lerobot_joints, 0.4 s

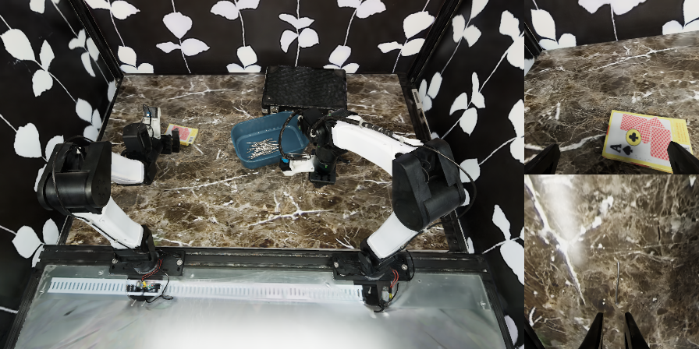R joints 30 90 62 -65 -1 -55, 222 -170 77, -4 1 -100, 99 -10 -4, 15. L joints 4 92 25 45 1 9, 403 324 80, 92 4 -40, -1 -99 -12, 95. Camera -193 -35 842, 50 3 -87, 3 -100 -2
{"right_j1.pos": 30.1, "right_j2.pos": 90.1, "right_j3.pos": 62.2, "right_j4.pos": -64.5, "right_j5.pos": -1.1, "right_j6.pos": -54.7, "right_grip.pos": 16, "left_j1.pos": 3.9, "left_j2.pos": 92.0, "left_j3.pos": 25.1, "left_j4.pos": 44.5, "left_j5.pos": 1.0, "left_j6.pos": 8.9, "left_grip.pos": 100}

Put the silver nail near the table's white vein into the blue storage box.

{"right_j1.pos": 30.0, "right_j2.pos": 93.7, "right_j3.pos": 53.1, "right_j4.pos": -51.6, "right_j5.pos": 0.4, "right_j6.pos": -56.3, "right_grip.pos": 17, "left_j1.pos": 3.9, "left_j2.pos": 92.0, "left_j3.pos": 25.1, "left_j4.pos": 44.5, "left_j5.pos": 1.0, "left_j6.pos": 8.9, "left_grip.pos": 100}
